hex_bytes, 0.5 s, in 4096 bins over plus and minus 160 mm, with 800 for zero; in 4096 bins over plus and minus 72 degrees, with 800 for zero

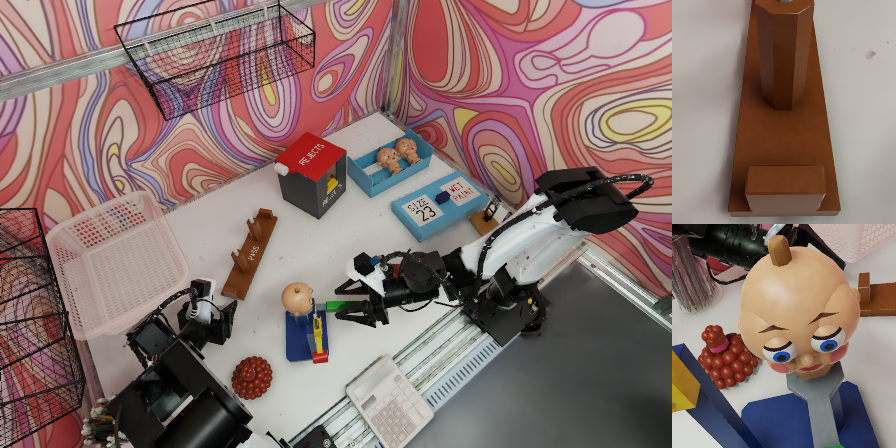R 3 672 281, -95 29 -9, -1 25 97, 55. L -275 755 316, 21 46 86, 97 -1 -23, 58. Camera 805, -1 81 58, 100 1 0

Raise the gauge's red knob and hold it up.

5AE59386384088ABB565B8008008008008008005DB
